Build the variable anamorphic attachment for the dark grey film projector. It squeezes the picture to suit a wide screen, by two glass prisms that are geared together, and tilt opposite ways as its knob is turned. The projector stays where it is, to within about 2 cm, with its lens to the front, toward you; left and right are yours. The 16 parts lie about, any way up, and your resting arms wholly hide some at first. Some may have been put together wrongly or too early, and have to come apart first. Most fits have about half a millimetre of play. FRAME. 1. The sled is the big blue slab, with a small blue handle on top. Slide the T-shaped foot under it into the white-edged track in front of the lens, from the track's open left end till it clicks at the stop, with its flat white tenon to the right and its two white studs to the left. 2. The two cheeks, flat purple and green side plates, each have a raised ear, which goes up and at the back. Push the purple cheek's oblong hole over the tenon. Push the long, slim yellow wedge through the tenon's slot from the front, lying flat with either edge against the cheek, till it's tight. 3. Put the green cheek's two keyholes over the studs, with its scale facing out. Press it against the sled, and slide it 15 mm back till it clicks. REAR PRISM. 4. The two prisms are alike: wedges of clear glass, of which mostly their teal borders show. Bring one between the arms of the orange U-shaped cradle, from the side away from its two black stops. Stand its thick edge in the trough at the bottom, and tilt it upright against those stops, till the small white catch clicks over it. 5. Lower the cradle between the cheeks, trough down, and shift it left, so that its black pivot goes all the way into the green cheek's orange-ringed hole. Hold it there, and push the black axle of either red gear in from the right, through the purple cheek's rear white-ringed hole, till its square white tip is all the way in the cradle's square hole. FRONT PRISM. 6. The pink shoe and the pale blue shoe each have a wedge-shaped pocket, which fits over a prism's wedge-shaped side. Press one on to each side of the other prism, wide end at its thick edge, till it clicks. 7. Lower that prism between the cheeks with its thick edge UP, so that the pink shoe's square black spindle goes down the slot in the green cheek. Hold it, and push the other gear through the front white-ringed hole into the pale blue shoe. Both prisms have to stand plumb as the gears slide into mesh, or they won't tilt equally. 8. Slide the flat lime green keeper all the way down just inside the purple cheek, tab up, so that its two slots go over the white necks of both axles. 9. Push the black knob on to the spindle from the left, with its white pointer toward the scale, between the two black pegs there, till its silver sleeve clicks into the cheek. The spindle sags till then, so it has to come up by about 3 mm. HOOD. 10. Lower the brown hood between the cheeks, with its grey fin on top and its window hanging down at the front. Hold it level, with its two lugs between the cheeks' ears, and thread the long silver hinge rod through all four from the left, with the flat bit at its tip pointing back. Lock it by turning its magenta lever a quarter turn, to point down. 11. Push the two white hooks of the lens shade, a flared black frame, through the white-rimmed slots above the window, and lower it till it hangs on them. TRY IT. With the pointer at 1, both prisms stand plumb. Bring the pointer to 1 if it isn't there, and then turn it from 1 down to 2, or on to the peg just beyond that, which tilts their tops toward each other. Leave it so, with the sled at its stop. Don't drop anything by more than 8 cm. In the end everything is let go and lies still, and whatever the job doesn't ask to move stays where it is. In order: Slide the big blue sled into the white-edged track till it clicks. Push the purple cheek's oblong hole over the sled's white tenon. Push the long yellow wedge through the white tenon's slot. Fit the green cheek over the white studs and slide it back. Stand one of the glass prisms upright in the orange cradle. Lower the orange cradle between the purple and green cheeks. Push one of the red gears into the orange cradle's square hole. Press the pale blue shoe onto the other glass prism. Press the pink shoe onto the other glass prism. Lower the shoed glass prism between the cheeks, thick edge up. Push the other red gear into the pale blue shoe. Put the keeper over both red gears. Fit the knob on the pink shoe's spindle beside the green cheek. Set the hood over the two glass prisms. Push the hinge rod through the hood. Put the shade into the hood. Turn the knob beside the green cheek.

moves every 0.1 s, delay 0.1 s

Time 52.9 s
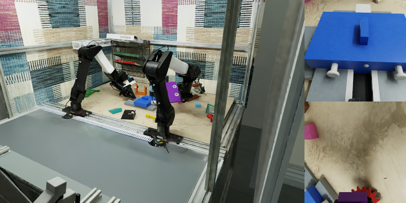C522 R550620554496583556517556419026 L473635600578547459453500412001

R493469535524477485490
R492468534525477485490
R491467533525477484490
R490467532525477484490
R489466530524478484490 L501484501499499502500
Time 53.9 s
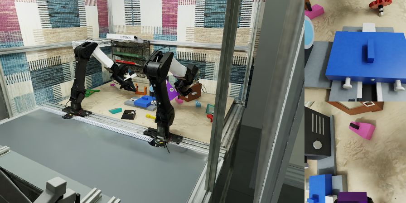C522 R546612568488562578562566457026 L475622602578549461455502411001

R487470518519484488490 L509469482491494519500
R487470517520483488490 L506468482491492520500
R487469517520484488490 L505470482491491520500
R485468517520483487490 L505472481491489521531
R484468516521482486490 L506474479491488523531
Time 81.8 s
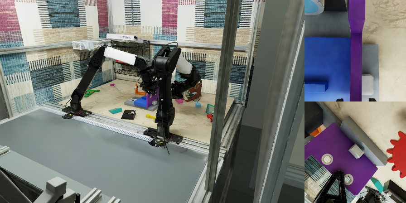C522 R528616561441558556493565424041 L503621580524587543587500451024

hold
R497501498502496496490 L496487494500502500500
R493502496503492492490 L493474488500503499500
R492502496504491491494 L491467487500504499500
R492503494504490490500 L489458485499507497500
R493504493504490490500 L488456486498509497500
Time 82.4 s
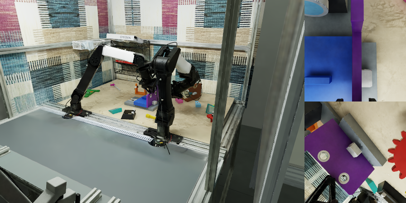C522 R526616561441560554503568426032 L502615578527586543586499449024

R492505492503489490500 L485457488498511498500
R493505493502492493500 L489471491499509499500
R493505493502492493500 L488473490499511499500
R493505493503491492500 L486472488499512499500
R492506491503489491500 L483466487499514499500
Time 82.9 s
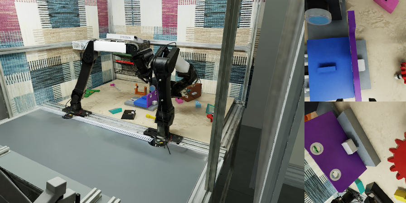C522 R524616560442564550519570432032 L498599575536585538580493440024

R494506492502492493500 L487474489499511499500
R494506491501492493500 L485473490499512498515
R493507491502491492500 L485472489500513498515
R491507490502489491500 L481468489500515497508
R493507491501492494500 L485476491500512498500
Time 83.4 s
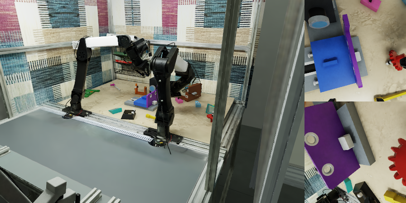C522 R522616559443568546535571439032 L492586572545584531570489430038

R494508490501491494500 L484475491500512497500
R494509489501490493500 L482476490501513498500
R492509488502489492500 L479472489501515497500
R493507490501491494500 L484478492501512497500
R494508490501491494500 L482476491501512496500
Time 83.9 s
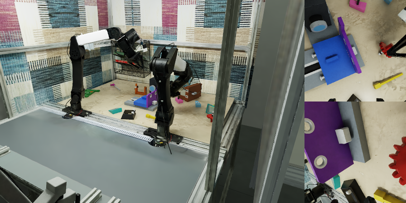C522 R520617557445571543549569447032 L485573570554581525558486420039

R493509489501490494500 L481476490502513496500
R492509488502489492500 L477473489502515495500
R494508489501492494500 L483479491502512496500
R493509487501489493500 L492489493501508498500
R492510486502486491500 L501500495500505500500
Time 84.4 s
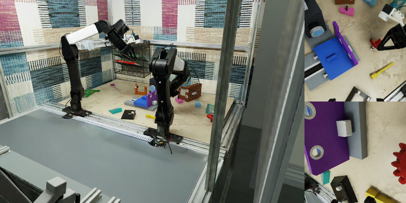C522 R518617555446575540561567457032 L476562567563576518546484412039

R490511484503482489500 L506507496500503502500
R491511483504481488500 L506507497
R492511483504481487500 L506507498
R492512482503480487500 L506507498
R493512482503480487500 L505506498
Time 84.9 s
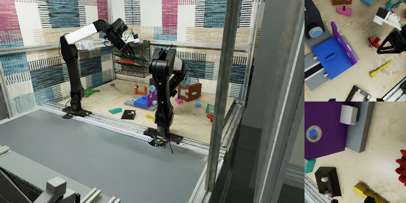C522 R515618552450579534578559478032 L476561566563576517543484411039

R494512482503480488500 L504504499
R494512481503479488500 L503502499
R494511481503479488500 L502501499
R494511481503479488500 L502501500
R495511481502479488500 L502501500
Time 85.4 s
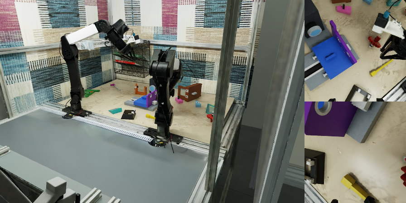C522 R512619548455585529589545505032 L476562566562577516543484411039

R496511481502479488500
R497511481502478489500
R497511481502478489500
R497512481501478489500
R497512481501478489500
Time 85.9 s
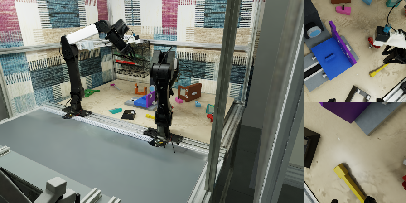C522 R511619545461589524589530533032 L477563566562576516543484411039

R498511481501478489500
R499511481501478489500
R499510480501478489500
R500511480500478489500
R500511480500478490500
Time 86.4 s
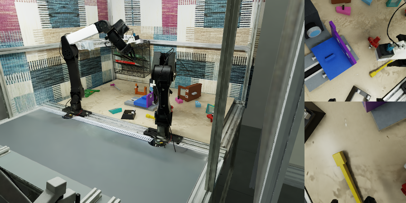C522 R509620541468593521579514559032 L477563566562576516543484411039

R501511484498485493500
R501510484498485493500
R500510483499483492500
R500509484498486494500
R501509484498485493500
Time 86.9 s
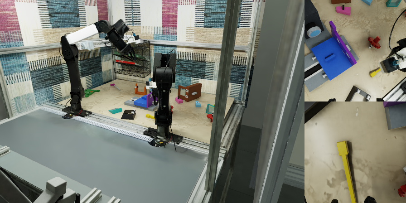C522 R509620537474595518564503576032 L477563566562576516543484411039

R502510483498483492500
R501510485497487494500
R501509487497492496500
R501509489496497498500
R500509490495499500500
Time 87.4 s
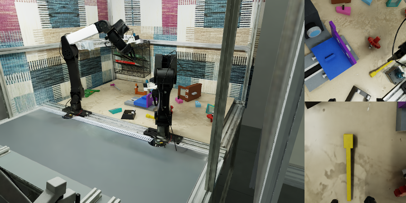C522 R509620535479596517551496586032 L477563566562576516543484411039

R500509490495500500500
R500509490495501500500
R500508492496501500500
R500505495
R500502498
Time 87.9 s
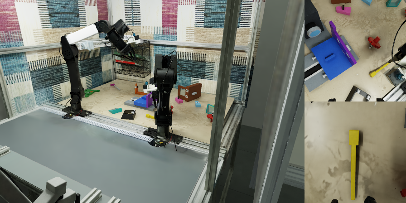C522 R510622533479597514550498587032 L477563566562576516543484411039

hold
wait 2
R494513505
R489526510
R486534514500502501500
R491524517502503500500
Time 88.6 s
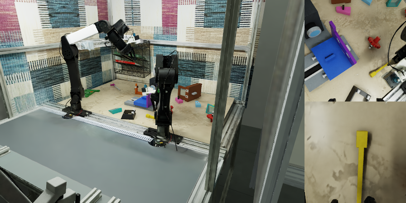C522 R507628531479597509549502587032 L477563566562576516543484411039

R493518520505503500500
R493516520506503500500
R493519516504502501500
R494517514503502501500
R495513514504502501500
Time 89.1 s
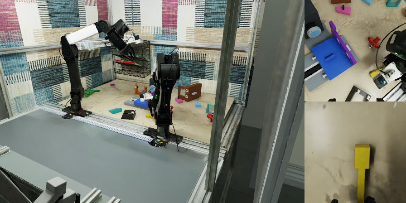C522 R504637534479597509551503586032 L477563566562576516543484411039

R495510513504501500500
R496506511504501500500
R497506510503501500500
R497507509
R497509508
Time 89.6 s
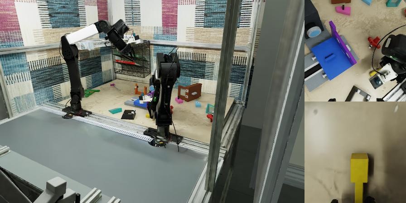C522 R503640536479597511552501586032 L477563566562576516543484411039

R497510507
R498506507
R498503507
R499501507
R499501506
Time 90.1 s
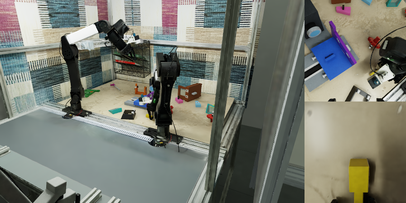C522 R502643536479597511552501585032 L477563566562576516543484411039

R499501505
R499501505
R499501504501500500468
R499501503501500500468
R500500502501500500488
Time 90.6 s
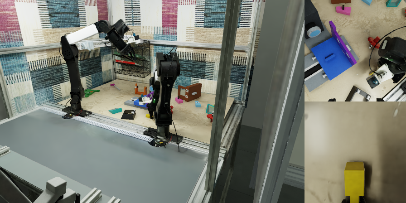C522 R502643537479597512552500585010 L477563566562576516543484411039

R500500501500500500493
R500500500500499500493
R500500499500499500493
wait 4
R499487501501499501493 L491498512
R499474503502499501493 L483496524
R498463506504498501493 L476494532
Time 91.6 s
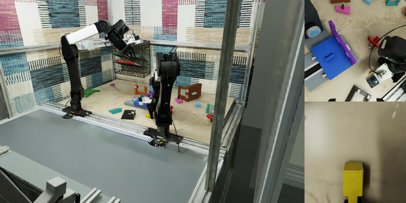C522 R502643537479597512552500586008 L477563567562577516542485411039

R495455516510495503493 L478489524
R492456521515493505493 L484489509500502497500
R492468515512493505493 L491492499500503498500
R490469518514492506493 L494496498
R488466522517490506493 L495496499
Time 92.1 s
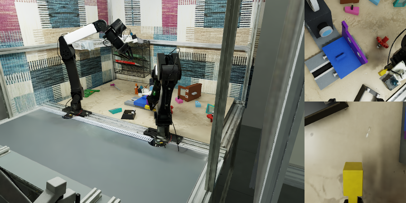C522 R501631542476594523547491588008 L472562575562577516543484411039

R486459528522488507493 L495496500
R484453533526488507493 L495496500
R484451535528487507493 L496496500
R484450535529487506493 L497497500
R484449535530487506493
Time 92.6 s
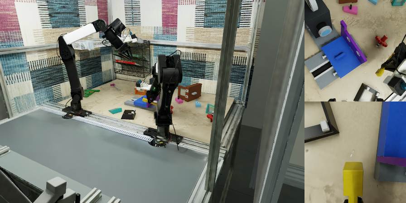C522 R497621549468587538536475590008 L471561574562577516542484411039

R485446535530487505493
R485444535531487504493
R485442535532487504493
R485442534532487503493
R485440534533487503493
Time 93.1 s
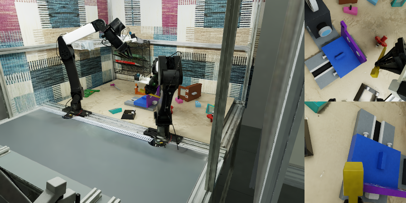C522 R492609558458573554525452584008 L470561574563576516542484411039

R485438534534487502493
R485438533534487502493
R485438532534488501493
R485439531534488500493
R486440530533488500493
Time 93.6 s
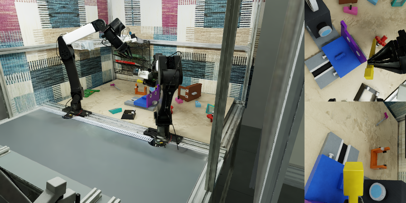C522 R488596568449553567514428568008 L470561574563576516542484411039

R487440528533489500493
R490448521527492500493
R491449517526492500493
R492451515525493500493
R492452515524493500493
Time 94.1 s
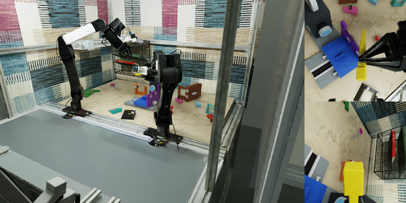C522 R484586574442537573507413549008 L470561574563576516542484411039

R494458512521495500493
R495460510519496500493
R496461508518496500493
R496463508517496500493
R496464507517496500493
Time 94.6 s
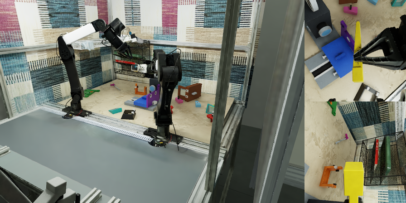C522 R483580577439527575504407536008 L470561574563576516542484411039

R496465507516496500493
R496464507516497500493
R497466507515497501493
R498469505513498501493
R498472504511498501493
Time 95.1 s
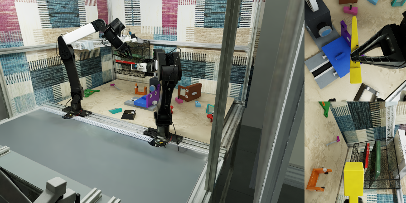C522 R482576579437521575502404528008 L470561574563576516542484411039

R499474503510499501493
R499475503509499501493
R499475503508499502493
R499478502507499501493
R500486502505499501493
